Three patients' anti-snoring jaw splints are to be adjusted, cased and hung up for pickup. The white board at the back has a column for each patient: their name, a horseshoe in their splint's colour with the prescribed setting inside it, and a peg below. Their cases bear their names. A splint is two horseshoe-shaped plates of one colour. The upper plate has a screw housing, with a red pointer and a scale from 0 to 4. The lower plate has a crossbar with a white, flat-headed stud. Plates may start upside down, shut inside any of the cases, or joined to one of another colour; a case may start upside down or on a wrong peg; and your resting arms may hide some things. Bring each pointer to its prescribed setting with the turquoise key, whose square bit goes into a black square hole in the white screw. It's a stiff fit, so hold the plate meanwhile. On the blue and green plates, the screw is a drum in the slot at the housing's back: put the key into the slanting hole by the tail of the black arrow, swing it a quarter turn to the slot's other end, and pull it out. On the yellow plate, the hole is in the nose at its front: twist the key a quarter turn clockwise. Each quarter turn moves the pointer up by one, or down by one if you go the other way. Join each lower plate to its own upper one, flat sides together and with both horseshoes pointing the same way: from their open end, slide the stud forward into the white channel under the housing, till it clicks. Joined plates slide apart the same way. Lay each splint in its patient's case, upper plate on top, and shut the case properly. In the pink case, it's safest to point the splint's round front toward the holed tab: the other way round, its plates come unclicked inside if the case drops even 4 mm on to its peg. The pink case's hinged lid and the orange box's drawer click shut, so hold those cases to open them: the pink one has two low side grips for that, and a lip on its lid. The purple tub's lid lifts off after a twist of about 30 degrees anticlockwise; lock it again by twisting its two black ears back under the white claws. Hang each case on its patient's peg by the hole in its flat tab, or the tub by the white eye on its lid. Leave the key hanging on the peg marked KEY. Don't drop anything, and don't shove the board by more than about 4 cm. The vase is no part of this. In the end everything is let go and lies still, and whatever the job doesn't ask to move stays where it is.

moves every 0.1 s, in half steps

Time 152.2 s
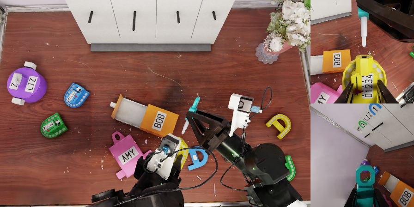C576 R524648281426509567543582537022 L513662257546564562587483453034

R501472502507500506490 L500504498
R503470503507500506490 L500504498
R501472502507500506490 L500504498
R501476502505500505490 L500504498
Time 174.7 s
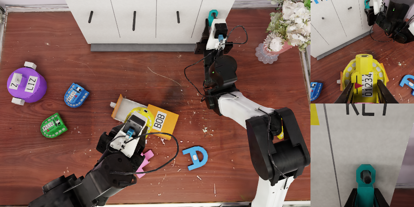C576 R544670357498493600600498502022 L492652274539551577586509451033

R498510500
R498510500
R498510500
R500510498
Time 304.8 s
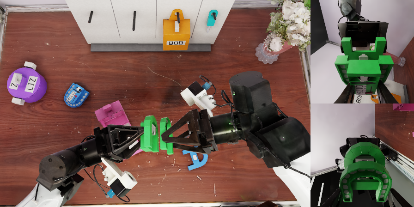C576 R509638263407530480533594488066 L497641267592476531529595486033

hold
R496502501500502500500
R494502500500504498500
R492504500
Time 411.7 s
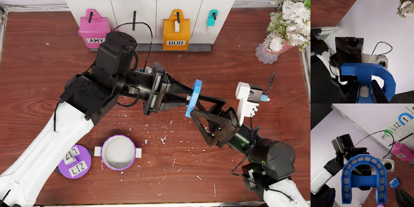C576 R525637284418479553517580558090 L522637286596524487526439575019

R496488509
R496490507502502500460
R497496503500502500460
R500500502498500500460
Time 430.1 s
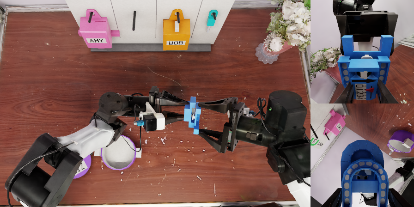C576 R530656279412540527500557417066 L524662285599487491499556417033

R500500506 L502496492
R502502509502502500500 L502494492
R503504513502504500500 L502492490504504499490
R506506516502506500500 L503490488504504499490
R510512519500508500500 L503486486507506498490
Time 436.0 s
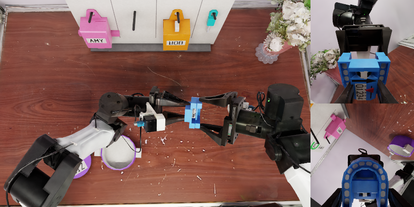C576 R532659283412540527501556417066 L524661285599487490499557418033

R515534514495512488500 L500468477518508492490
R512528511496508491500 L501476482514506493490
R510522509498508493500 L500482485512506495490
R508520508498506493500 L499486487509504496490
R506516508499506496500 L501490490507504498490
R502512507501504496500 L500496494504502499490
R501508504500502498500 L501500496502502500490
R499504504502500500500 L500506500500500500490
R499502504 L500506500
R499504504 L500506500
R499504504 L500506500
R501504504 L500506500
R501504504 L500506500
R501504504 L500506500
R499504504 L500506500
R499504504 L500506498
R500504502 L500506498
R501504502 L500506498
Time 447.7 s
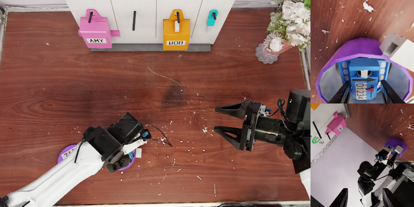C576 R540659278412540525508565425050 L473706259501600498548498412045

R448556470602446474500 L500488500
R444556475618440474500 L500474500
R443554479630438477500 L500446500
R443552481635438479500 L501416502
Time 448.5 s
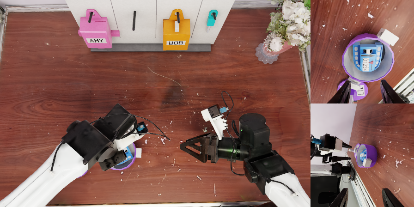C576 R523682265408538510540585534050 L470688261507600502550498414045

R439548489647444498500 L387450457502498469500
R437546488648444503500 L371474448506502468500
R437540490647446507500 L369490446514506469500
R438534490646448510500 L377492454522512471500
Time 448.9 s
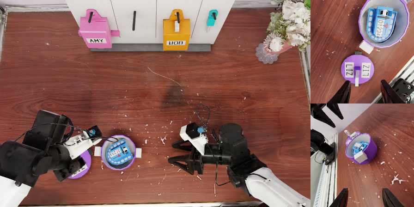C576 R514695259407536504522548585050 L445684255519598508559495419045

R449516497623460513500 L404512463522518477500
R460502502599470515500 L427530469519522482500
R475486510569482513500 L471556482512526485500
R483484508545490509500 L503568497511526488500
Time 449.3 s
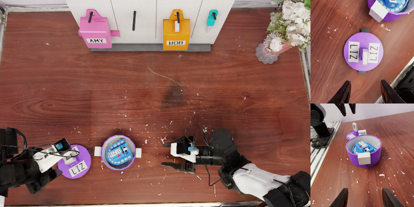C576 R509698258405531503507512599050 L430689249525596512560495420045

R491486504525496506500 L519552513513520491500
R494494500516496504500 L521532522514514493500
R495498497508498502500 L518508525514508493500
R497502497 L515498520512506493500
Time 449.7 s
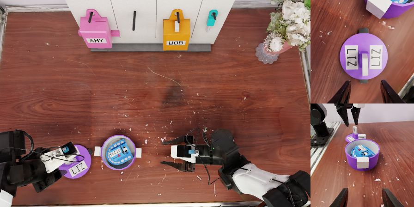C576 R508696258404528505505501600050 L431698249527595514554497416045

R497504497 L513494514508504492500
R499504498 L515494508506504491500
L515494506504504493500
L514494503502504492500
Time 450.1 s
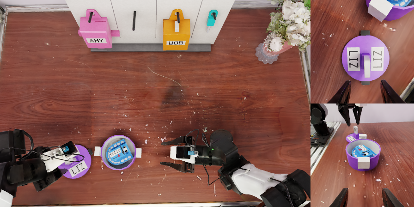C576 R508696258404528504505500600050 L432697250528595515553498415045

L512496501501502494500
L508496502
L506496501
L502498500
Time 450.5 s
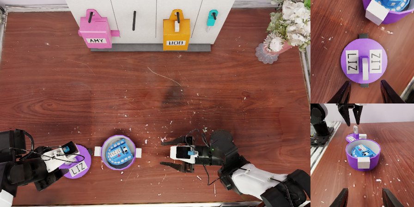C576 R508696258404528505505500600050 L433697250530594515552497415045

hold
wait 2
L500500502
L501504502
L505512503502500500500
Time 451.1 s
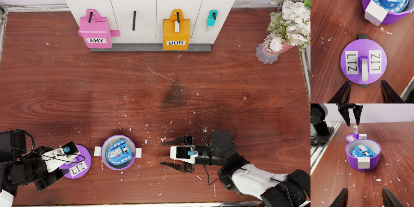C576 R508696258404528504505500600050 L433697250530594515551497414045

L507520504504498501500
L512532503
L513538507
L506528510
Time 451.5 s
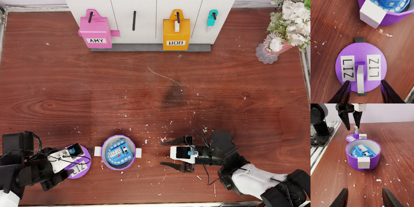C576 R508696258404528504505500600050 L436702250531594515551497414045

L503526513504496501500
L501524513503496503500
L504528507
L501522504
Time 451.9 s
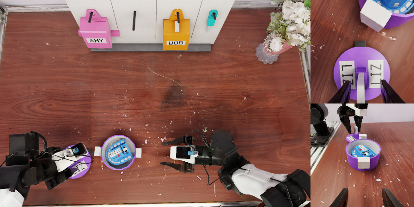C576 R508696258404528504505500600050 L437705251531593517551499414045

L498520508
L496520507
L499522506
L497522503
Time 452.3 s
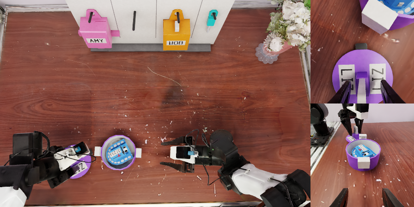C576 R508696258404528504505500600050 L438707252532593517551499414045

L497520503
L495516503
L494512500
L492510500499496504500
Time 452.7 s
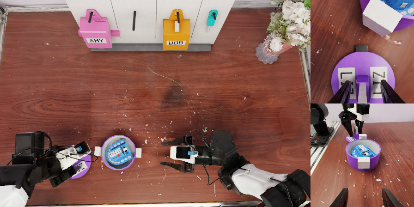C576 R508696258404528504505500600050 L439708253532593518551499414045

L492510498499496504500
L492510498497496503500
L492508498497496505500
L492506500499498504460
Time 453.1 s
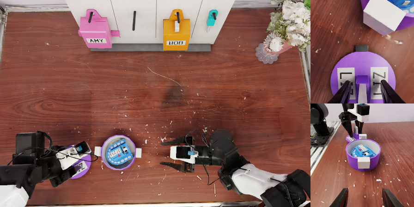C576 R508696258404528504505501600050 L438709252531593518552499415035

L492504498499498504460
L496504499500500502475
L497504497500500502483
L497504497500500502483
L496504499500500502483
L497504497
L497504497
L497504497
L499504498
L499504498
L499504498
L497504497
L497504497
R496502501 L497498497
R489502501 L499490498
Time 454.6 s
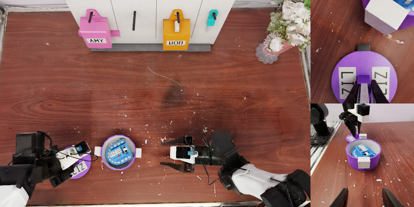C576 R508696258404528504505501600050 L438709253531593518552499415017

R479506501 L499464498
R472506505 L498438500
R470500511 L498410500
R475490518507502504500 L500394500
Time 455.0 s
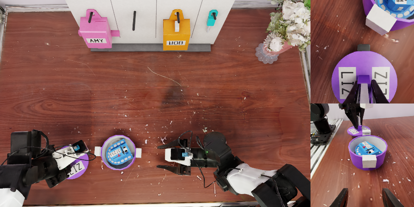C576 R505700256405531502503504600050 L437701253529594519552501415017

R480484522509504506500 L502408490
R485484519509502506500 L500414469494500499490
R488488515507502504500 L497418454492500500490
R490488514507502504500 L495410447492498500490
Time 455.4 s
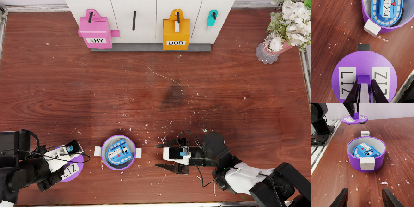C576 R504699256405530503504504600050 L437689251528594519553501415017

R490486514507502504500 L496430458
R490486514507502504500 L507430456494500499490
R491486512507500506500 L518428453492500498490
R493488511507500504500 L520430462
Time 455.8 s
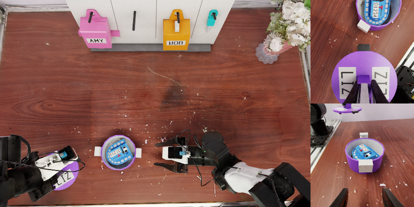C576 R503699257404529504505502600050 L437679246527595517553500415017

R496492507 L545446478
R499496504 L566468492497496497490
L579474506497492497490
L578474524501484496490
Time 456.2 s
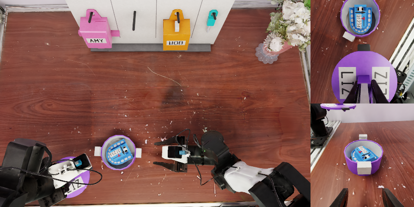C576 R502698258404529504505501600050 L447675242527595513548498412017

L580476541505478495490
L585480548507480496490
L569478544508480494490
L567484552510482492490
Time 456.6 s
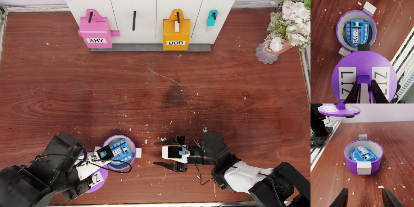C576 R502698258404529504505501600050 L459677246524596511552496414017

L570488557511484488490
L584494561511488490490
L567490552511490488490
L559496552513492489490
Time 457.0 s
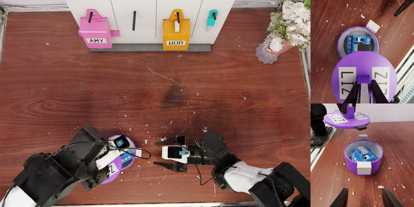C576 R502698258404529504504500600050 L467680252524596512555497417017

L549500552514492487490
L547510549509496490490
L541512541509496490490
L531514531506498491490
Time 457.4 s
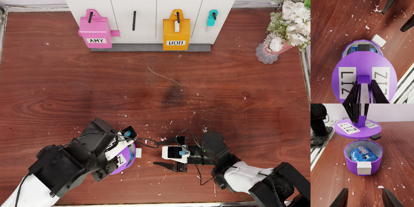C576 R502698258404529504504500600050 L472684258525596515558498418017

L524512520506498491490
L519512515506500493490
L518510511506500493490
L516508510505500495490
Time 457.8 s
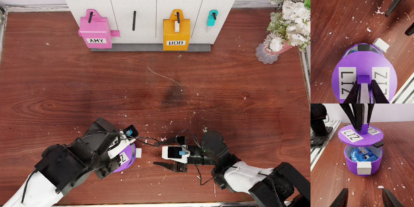C576 R502698258404529504504500600050 L473687259526595516558498419017

L516504510503500495490
L514504510503500495490
L512508509503500495490
L511506507
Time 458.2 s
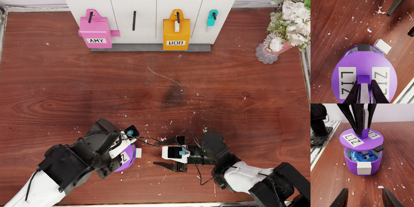C576 R502698258404529504504500600050 L473689259526595516558498419017

L513500507
L512494509503500495490
L513492507
L511492507
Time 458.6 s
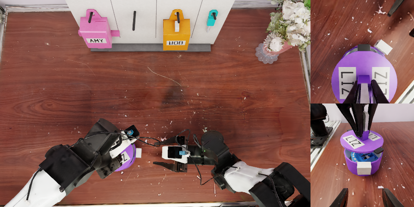C576 R502698258404529504504500600050 L474690259527595517558498419018

L511492507
L509492504
L509492504
L508492502
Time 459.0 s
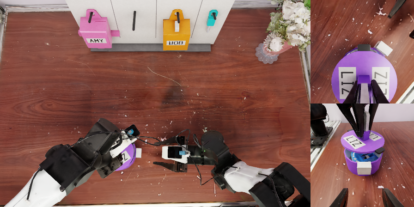C576 R502698258404529504504500600050 L474690260527595517559498419018

L508492502
L506492501
L505492503
L504494501
L504496501
hold
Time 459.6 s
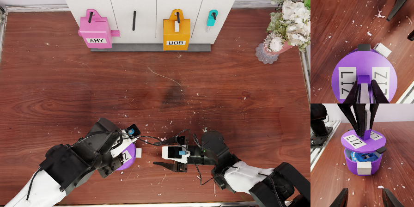C576 R502698258404529504504500600050 L475689260528594518558498419018

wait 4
R496500499
R494502499
R488504499500500502500
R480506499
R471508499500498502500
R467510502
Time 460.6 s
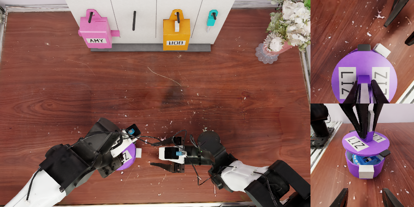C576 R499698257404528502502500600050 L475689260528594518558498419018

R474508504
R476510504500502502500
R480512505
R478512505
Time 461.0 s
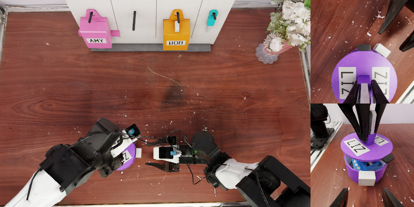C576 R496699257404527501501500600050 L475689260528594518558498419018

R484508504
R484506504
R483510504
R485512502
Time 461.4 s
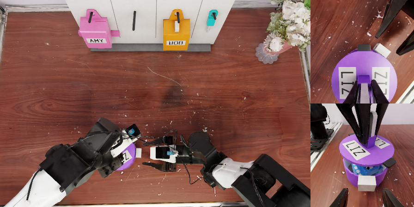C576 R494699257404527501501499600050 L475689260528594518558498419018

R487512503
R491510504
R491510504
R491510502
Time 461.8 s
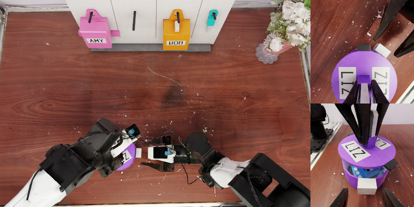C576 R492699258404527501501500600050 L475689260528594518558498419018

R495510503
R495508503
R497508503
R497508503
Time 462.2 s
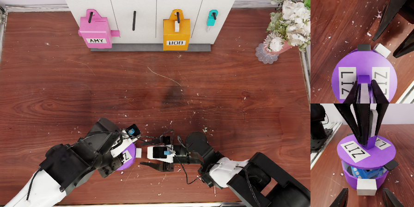C576 R492700258404527502502500600050 L475689260528594518558498419018

R498508501500502500460
R498504500500500500460
R498500500502500500469
R500500500500500500473
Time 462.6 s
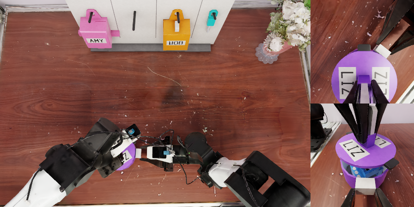C576 R492700258404527502502500600028 L475689260528594518558498419018

R500500500500500500473
R500500500500500500473
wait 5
L498502500
L498502500502502499490
L496504499503502497490
L496510499
L497514497503502495490
L495518497503502495490
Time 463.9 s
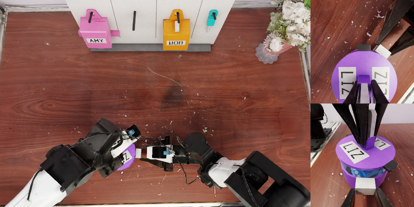C576 R492700258404527503503500600028 L475691260529594518558498418018

L497518497503502495490
L498516500503502495490
L500514502
L498512501
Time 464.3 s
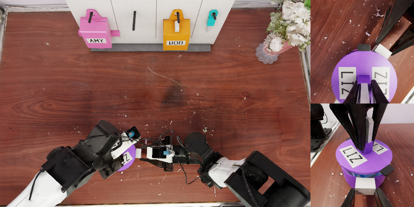C576 R492700258404527503503500600028 L475693259531593518557497418018

L498508501
L496508501
L494506499
L494506499
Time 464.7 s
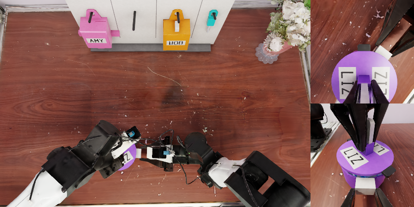C576 R492700258404527503503500600028 L476693260531593519557497418018

L494506499
L494504499
hold
hold
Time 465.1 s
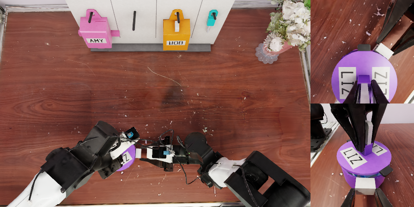C576 R492700258404527503503500600028 L475694259531593519557497418018

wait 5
L500502500500498502490
L498502501500496502490
L498504501501494504490
L498506501501492504490
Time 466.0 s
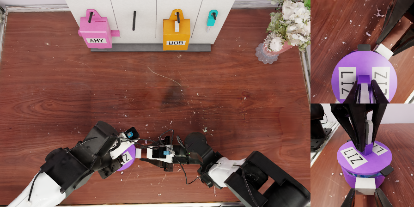C576 R492700258404527503503500600028 L475694260532593519557497418017

L497510503501490504490
L497514503501490504490
L497518503501490504490
L500520502501494504490
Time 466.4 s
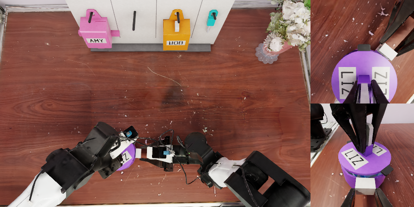C576 R492700258404527503503500600028 L474695260531593520560497420018

L500520502
L501516502501506504490
L501514502501514504490
L501512502501516504490
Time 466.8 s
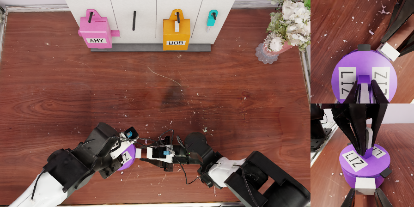C576 R492700258404527503503500600028 L474696260530593520559498419018

L502510500501514502490
L502510499500504502490
L502510500498494501490
L502508500498490501490
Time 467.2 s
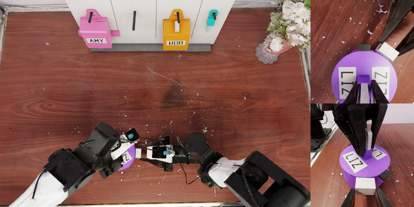C576 R492700258404527503503500600028 L475697260531593520557499418017

L500506500498490501490
L500508502500492502490
L498508501499494504490
L498506501499494504490
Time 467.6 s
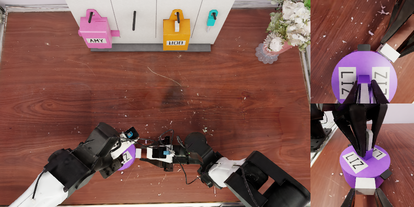C576 R492700258404527503503500600028 L475697260531593520559498420018

L498506501
L498506501
L498506500
L498506500
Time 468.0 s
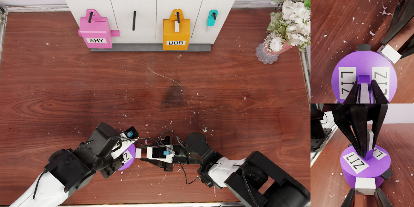C576 R492700258404527503503500600028 L475697260530593521561499421018

L498506500
L499504498
L499504498
L499504498500506502490
L499504498498512501490
L499504498498526501490
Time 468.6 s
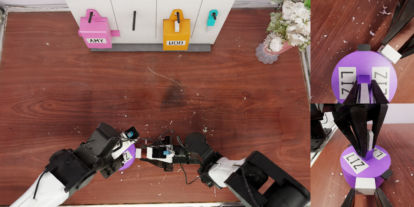C576 R492700258404527503503500600028 L475697260530593521559499420018

L499504498500538502490
L500504494500550502490
L500504494500556502490
L498504493500560502490
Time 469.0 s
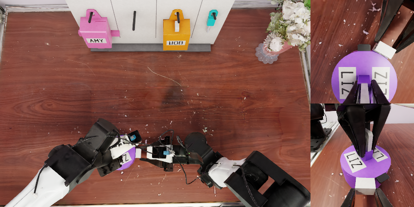C576 R492700258404527503503500600028 L475697260533593515543499410018

L498504493500564502490
L500504492500566500490
L501504490500566500490
L499504487500566500490
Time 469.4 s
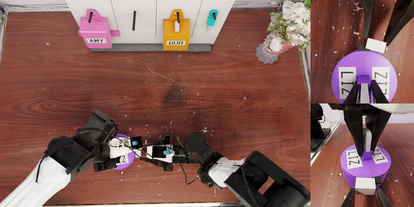C576 R492700258404527503503500600028 L475697260535593505518499402018

L499504487500564500490
L499504487500556500490
L499504487500550500490
L499504487500534500490
